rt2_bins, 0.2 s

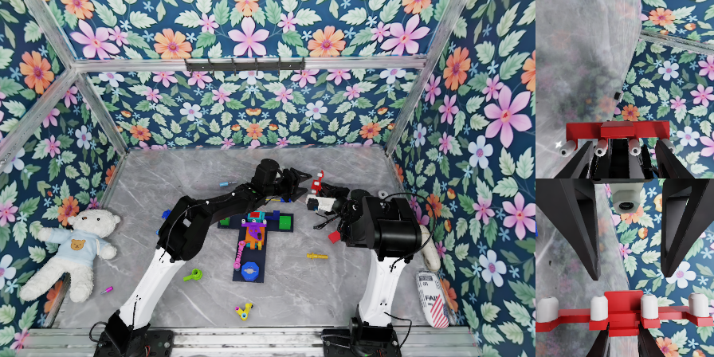R 472 -253 80, 87 45 -20, 33 -21 92, 23. L 481 -194 98, 36 -88 -31, 31 -20 93, 56. Camera -119 -67 883, 62 1 -78, 0 -100 -1

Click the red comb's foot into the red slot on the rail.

0 128 128 128 128 128 128 221 130 123 125 128 128 126 100
